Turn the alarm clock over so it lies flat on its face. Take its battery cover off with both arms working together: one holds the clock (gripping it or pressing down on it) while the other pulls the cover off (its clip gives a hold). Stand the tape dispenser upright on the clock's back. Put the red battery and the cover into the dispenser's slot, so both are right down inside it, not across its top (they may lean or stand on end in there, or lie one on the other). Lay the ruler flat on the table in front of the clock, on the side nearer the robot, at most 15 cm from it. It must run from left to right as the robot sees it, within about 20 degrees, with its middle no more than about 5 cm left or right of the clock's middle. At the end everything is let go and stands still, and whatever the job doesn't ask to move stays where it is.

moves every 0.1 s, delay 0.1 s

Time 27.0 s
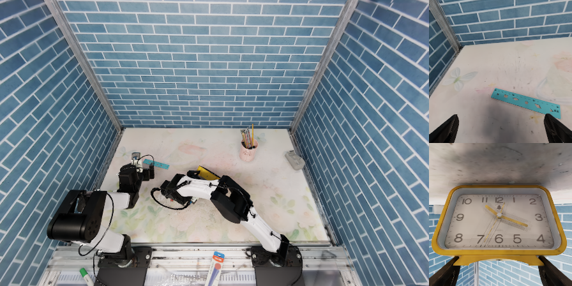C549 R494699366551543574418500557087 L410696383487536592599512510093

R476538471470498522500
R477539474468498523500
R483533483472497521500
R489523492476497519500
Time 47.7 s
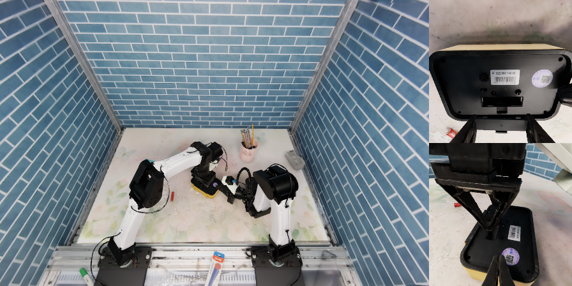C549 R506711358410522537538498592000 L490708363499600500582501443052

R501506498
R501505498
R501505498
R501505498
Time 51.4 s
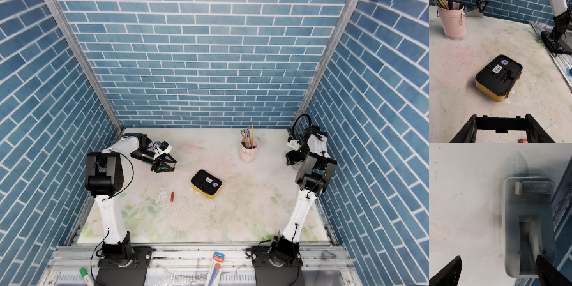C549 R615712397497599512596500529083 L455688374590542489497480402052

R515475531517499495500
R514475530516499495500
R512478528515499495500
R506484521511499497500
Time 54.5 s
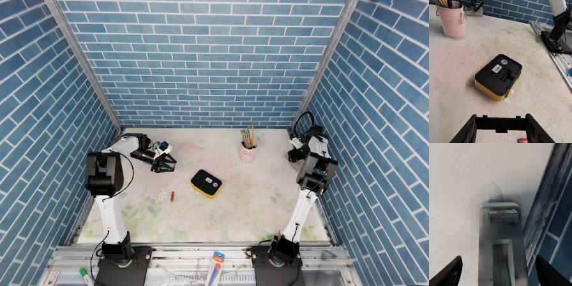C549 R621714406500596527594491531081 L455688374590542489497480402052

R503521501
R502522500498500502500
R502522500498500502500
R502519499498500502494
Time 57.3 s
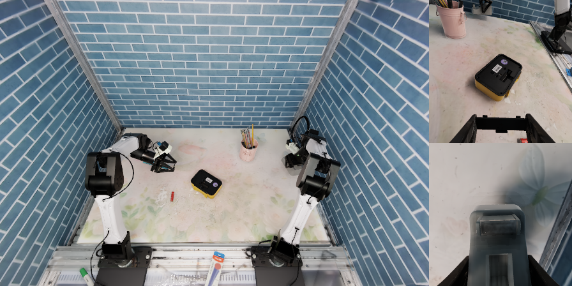C549 R608711390495598517597501523062 L455688374590542489497480402052

R456474456502518497490
R455474457503519496490
R452475460504520496490
R450477461504522496490
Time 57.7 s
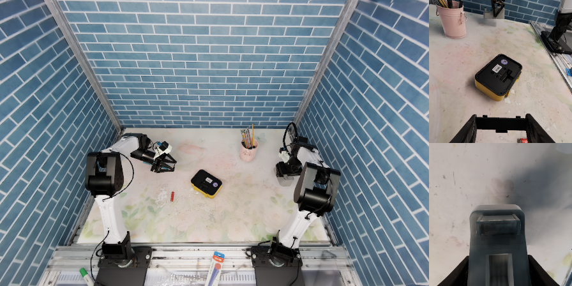C549 R591707372496599512600503509062 L455688374590542489497480402052

R448479465504522496490
R446481467504523496490
R447483471504522496490
R448485474505522496490
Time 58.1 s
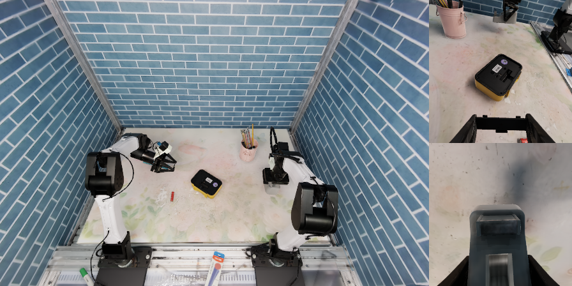C549 R570703359500599513600500496061 L455688374590542489497480402052

R450486478505522496490
R452486482506522496490
R452486486507522497490
R452485490508522497490
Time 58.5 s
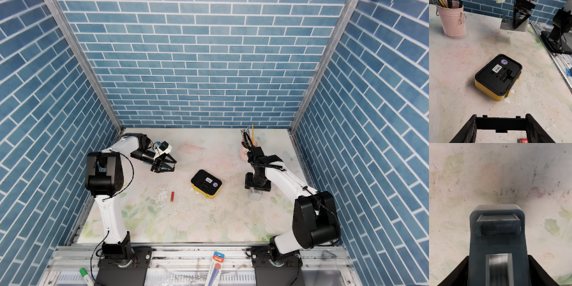C549 R549701351503599512599499484061 L455688374590542489497480402052

R448483494509522497490
R443481500511521498490
R442484504511519499490
R443485505511517499490
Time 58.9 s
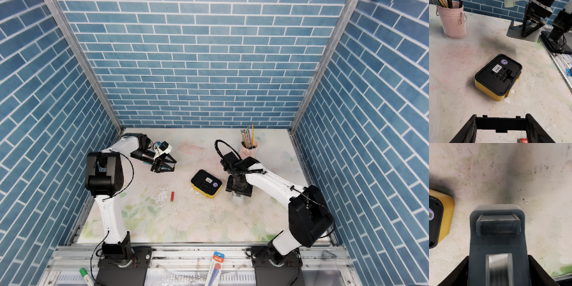C549 R529698346506599515596498473061 L455688374590542489497480402052

R454488506510514499490
R462491507510511499490
R477492507509508499490
R487493508508505498490
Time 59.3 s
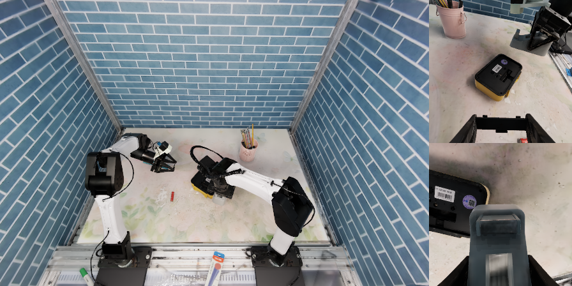C549 R511698345506598518594500466061 L455688374590542489497480402052

R496491509508504498490
R500490510508503498490
R501489509507502498490
R501489509507502498490
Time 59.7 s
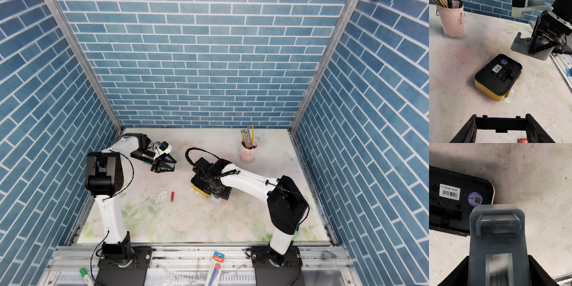C549 R508699345507598518593500464062 L455688374590542489497480402052

R501489509507502498490
R501489509507502498490
R502491508506501498490
R502494506504501499490
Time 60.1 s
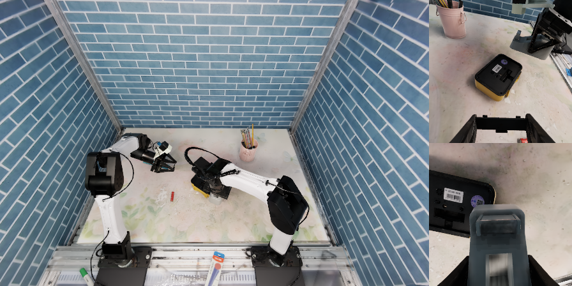C549 R508697346508597521593500463062 L455688374590542489497480402052

R502496503
R501497501
R500498501
R500498500
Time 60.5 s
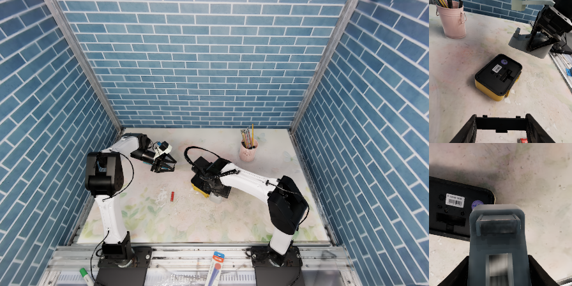C549 R509697347510597524593500462062 L455688374590542489497480402052

R499498500
R500498500
R499498500
R499498500
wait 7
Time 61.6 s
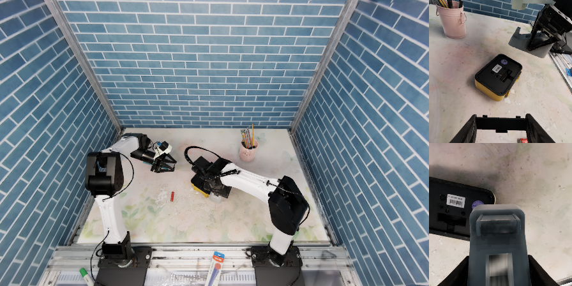C549 R509696347509597524593500462062 L455688374590542489497480402052

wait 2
R489503512
R479505525
R469510537
R466519541498499498490
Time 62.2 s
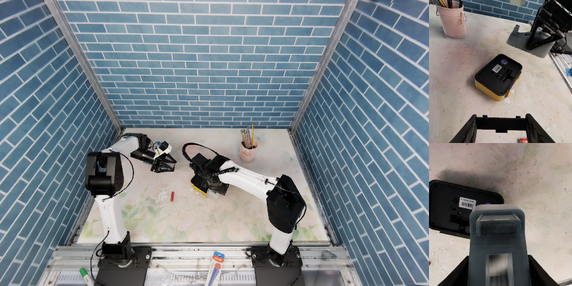C549 R504694351507596526592504462062 L455688374590542489497480402052

R471526538497499496490
R475528534497499496490
R487530519496499496490
R498532508496499496490
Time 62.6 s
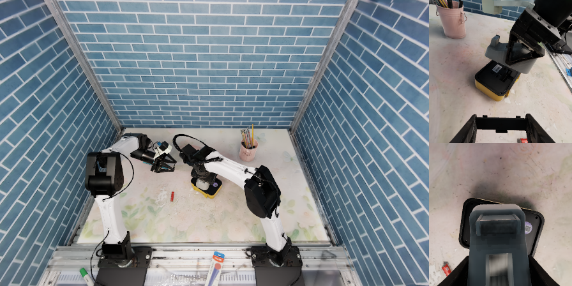C549 R492698364506596527592505462062 L455688374590542489497480402052

R505532500496499496490
R505532499497499496490
R505533498497499496490
R504533499497499497490
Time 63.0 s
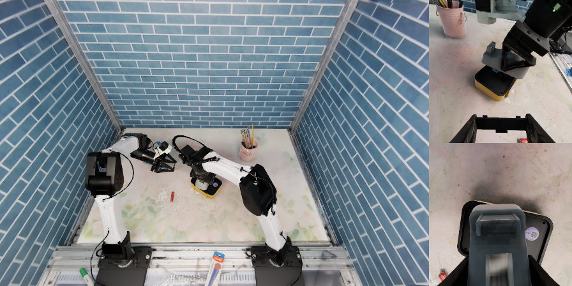C549 R492702365507596527593504462062 L455688374590542489497480402052

R504529499497499497490
R504525499497499497490
R504522499497499496527
R505522499496499496527
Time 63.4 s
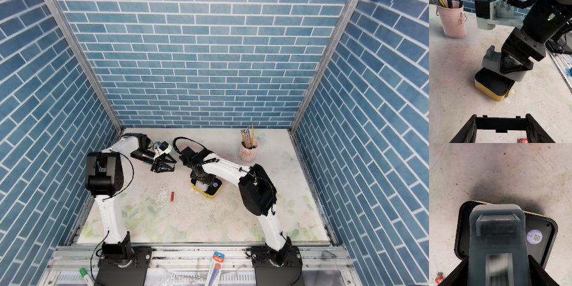C549 R491704366506596527593505463064 L455688374590542489497480402052

R505522498496500496521
R506522497496500495500
R506521497496500496500
R506517496496500496500
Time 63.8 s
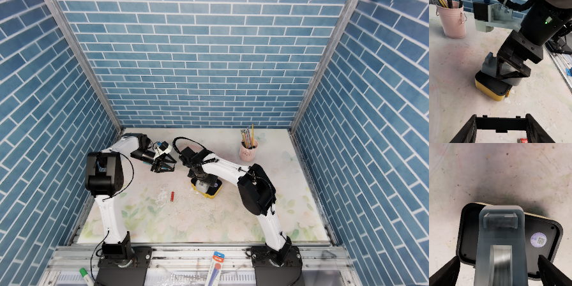C549 R491706366506596527593505463087 L455688374590542489497480402052

R505510497497500497500
R503504498
R502501498
R502500498
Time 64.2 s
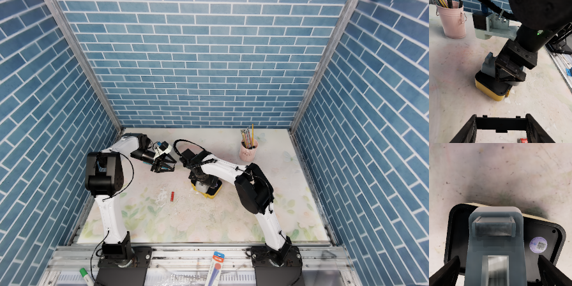C549 R492709366509596525593501463087 L455688374590542489497480402052

R501500498
R501500498
hold
hold
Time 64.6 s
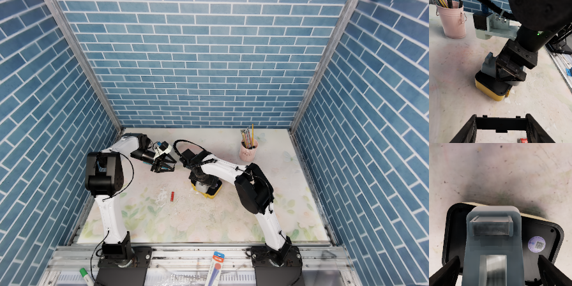C549 R492709366509596524593500463087 L455688374590542489497480402052

hold
hold
R503487496499500499500
R508474492497500497500
R504457496499499499500
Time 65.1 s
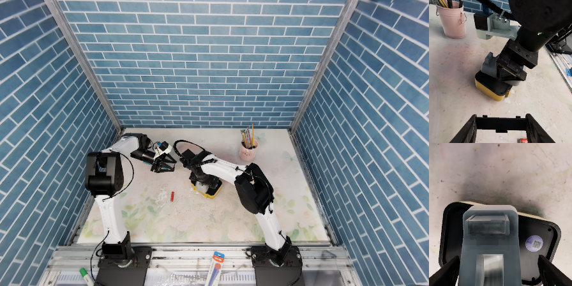C549 R493709365511597523593498463087 L455688374590542489497480402052

R499444502502498502500
R515446504506498503500
R534451502508497504500
R557463499509497502500
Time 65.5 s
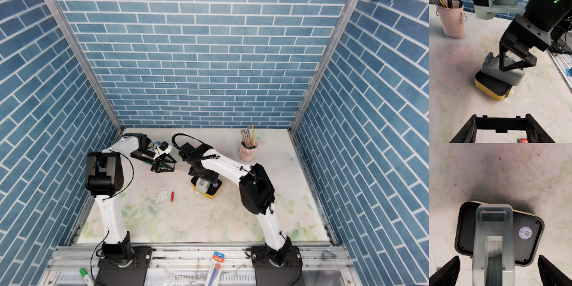C549 R495698365510597524593499464087 L455688374590542489497480402052

R566471500511497502500
R570479501513497500500 L514500496500504500500
R571484500513496499500 L528500492500508500500
R572485501513496498500 L548501485500514500500
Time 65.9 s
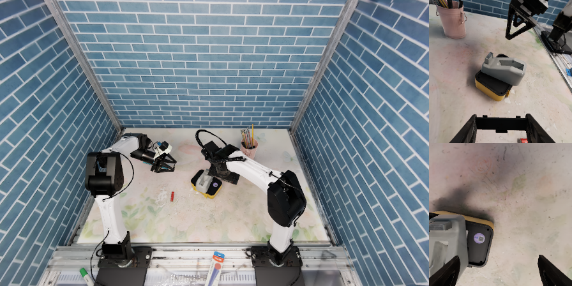C549 R519692361512596527593499464087 L455688373590542488496480402052

R573485501513496497500 L563502480500518500500
R561486501512498497500 L569503478500519500500
R549488500510500498500 L568503480500519499500
R526489504509499499500 L558502484500515499500
